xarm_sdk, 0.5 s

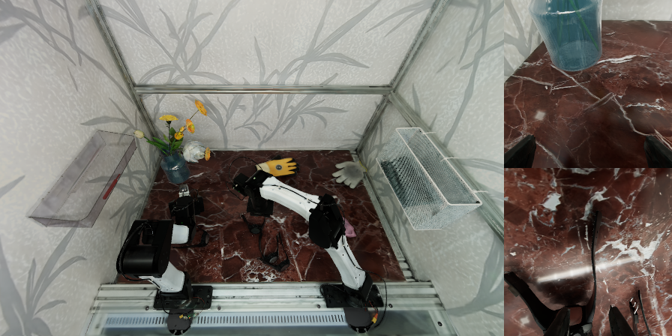R 290 15 81, 5 -13 -99, -17 -98 12, 33. L 371 356 66, 85 30 -44, 28 -95 -10, 92. Camera -121 63 880, 64 -1 -77, -1 -100 0
right.set_servo_cartesian([289.8, 15.4, 81.1, 173.0, -4.3, -9.5])
right.set_gripper_position(306)
left.set_servo_cartesian([370.9, 355.9, 65.7, -166.9, -63.0, 4.9])
left.set_gripper_position(850)

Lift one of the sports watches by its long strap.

right.set_servo_cartesian([281.4, 9.4, 77.1, 170.1, -2.7, -9.7])
right.set_gripper_position(299)
